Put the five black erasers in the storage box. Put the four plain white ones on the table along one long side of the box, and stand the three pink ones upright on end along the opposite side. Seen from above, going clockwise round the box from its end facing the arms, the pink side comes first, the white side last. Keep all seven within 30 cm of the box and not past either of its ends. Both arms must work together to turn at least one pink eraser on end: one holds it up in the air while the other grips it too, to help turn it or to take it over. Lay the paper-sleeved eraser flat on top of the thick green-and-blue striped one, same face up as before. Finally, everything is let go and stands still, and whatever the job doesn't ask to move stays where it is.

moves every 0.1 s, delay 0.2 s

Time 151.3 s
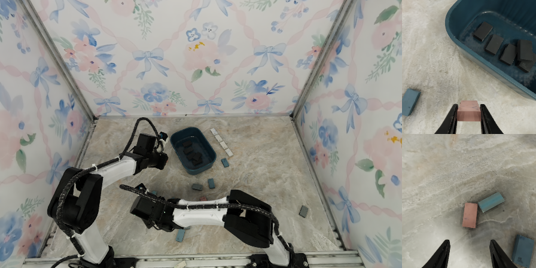C550 R450712329460580545577503564049 L458710388527579555591498459023

R500508506502508497500 L491507506499491504490
R501508506502507498500 L492507505500493503490
R500508507503507498500 L493509505500494503490
R499508507503506498500 L494509505500494503490
R498506507503505498500 L494506506501495503490
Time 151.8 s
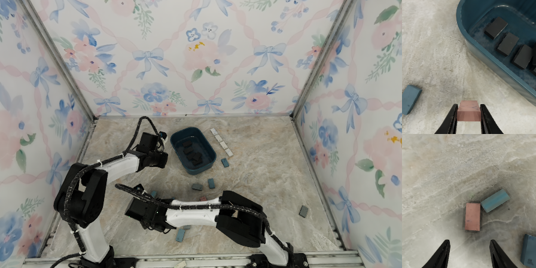C550 R449715329464582544580502560049 L457712389522581554594497466023

R500504506503505499500 L495502506502495502490
R501502506504504499500 L496498507503496502490
R501502506504504499500 L496497507503496502490
R501502506504504499500 L496497507503496502490
R501502506504504499500 L496497507503496502490
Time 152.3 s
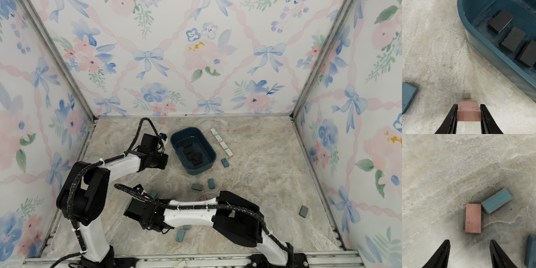C550 R448716329466583544581502559049 L457715389521583552594497467023

R501501505503503499500 L497497506503497502490
R500500504502502500500 L498498505503498501490
R500499503 L499499503
hold
hold
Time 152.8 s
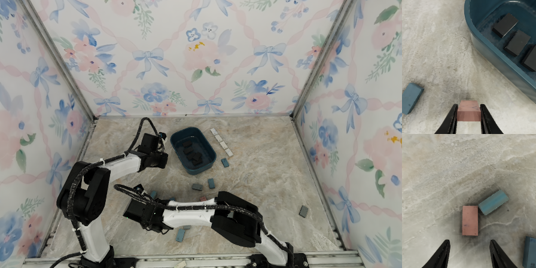C550 R448717331468582548583500556049 L456714391518581556595500470023

L499502498
L499502498
L499502498
L499502498
L500502498
L499502498
L500502498
L500502498
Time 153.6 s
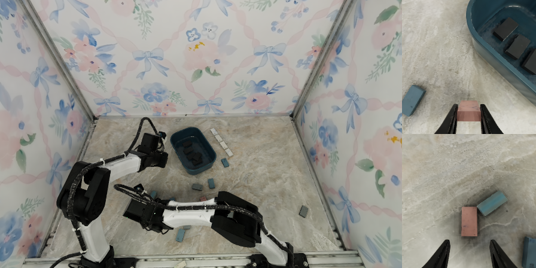C550 R448717331468581548583500556049 L456714391518581556595500470024

L500502498
L499502498
L499502498
L499502498
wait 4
R499506501 L500503499
R498512503 L500505499
R498512503 L500505500
R498514503 L501503502
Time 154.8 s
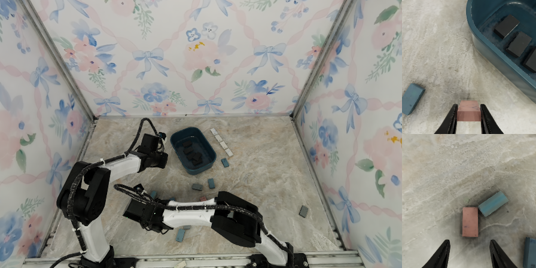C550 R448717331467581548583501556049 L455715390517582555595500470024

R498513504 L501502503
R497511505 L501501503
R498511506501501499500 L501502503
R498508505 L502501503
R498506506 L502502503
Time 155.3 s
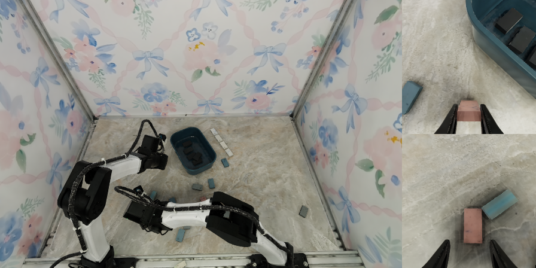C550 R447722331467582548583500556049 L455717390517582555595500470024

R497504507 L501502503
R497503508 L501502502
R497502507 L501501502
R498501506 L502499503
R500501504 L502498503
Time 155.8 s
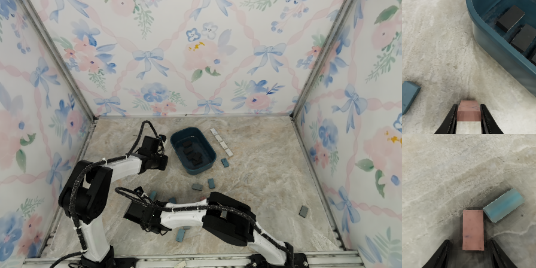C550 R446725332468582548583500556049 L455718390517582555595500470024

R500501504 L502498503
R500501504 L502498503
R500501504 L502499503
R501501503 L501499502
R502501502
R502501501 L501499501
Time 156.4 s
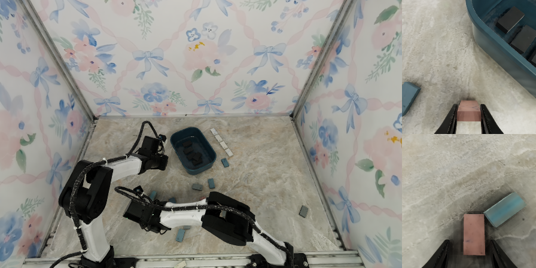C550 R446725333467581548583500556049 L455718390517581555595500470024

R502501501
R502501501
R502501501
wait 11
R501501499499500500465 L500499500499500500524
R501501499499500500465 L500499500499500500524
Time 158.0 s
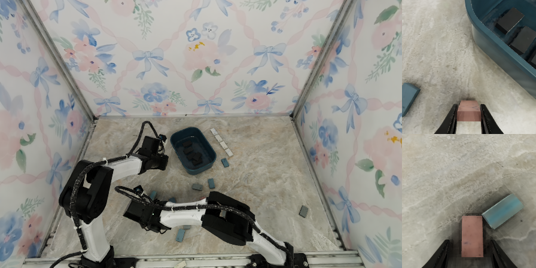C550 R446725333468581549583500556049 L456718390517581556595500470024

R501501499499500500482 L500499500499500500518
R500501498499500500492
R500501498499500500492
R500501498499500500492 L499501499
R500490498
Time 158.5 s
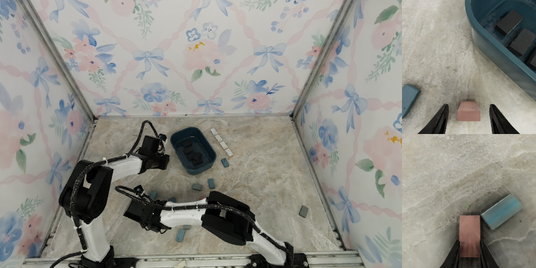C550 R446725334468581549583500556023 L456718391517581556595500470047

R500479498
R504466499501498501490 L499490500
R506453500502496502490 L499479500
R515446505506489507490 L500465499
R521443509510484511490 L500453498503501499500
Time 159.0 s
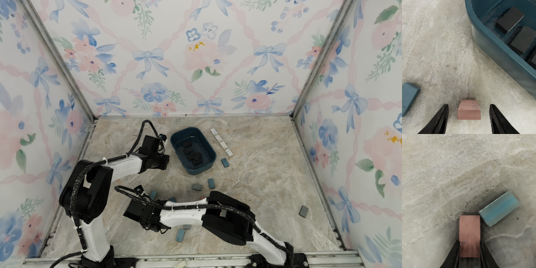C550 R448724333470582548583497556023 L456717390517582554595500470047

R525449513512479515490 L502451489507508498500
R517452515514476519490 L504454482511515496500
R510455514515474522490 L506466475512520495500
R507454513516473523490 L509478472512524494500
R505452512516472525490 L510482475514525493500
